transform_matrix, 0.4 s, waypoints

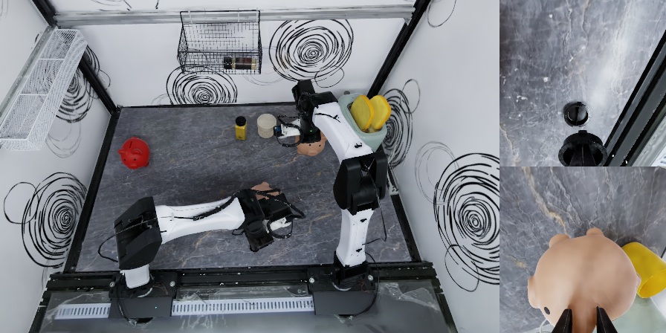R 455 -242 163, 31 -17 -94, 95 3 31, 22. L 115 -56 88, -4 -14 -99, -93 -37 9, 1. Camera -109 -23 915, 51 -1 -86, -3 -100 0
right matrix: 0.026 0.952 0.306 0.455 0.984 0.029 -0.174 -0.242 -0.175 0.305 -0.936 0.163; gripper: 0.022
left matrix: 0.377 -0.925 -0.038 0.115 -0.919 -0.369 -0.140 -0.056 0.115 0.088 -0.989 0.088; gripper: 0.001

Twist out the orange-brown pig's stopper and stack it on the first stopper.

right matrix: 0.065 0.948 0.312 0.456 0.941 0.047 -0.337 -0.260 -0.334 0.316 -0.888 0.147; gripper: 0.000
left matrix: 0.330 -0.944 -0.004 0.117 -0.944 -0.330 0.014 -0.032 -0.015 -0.001 -1.000 0.072; gripper: 0.000
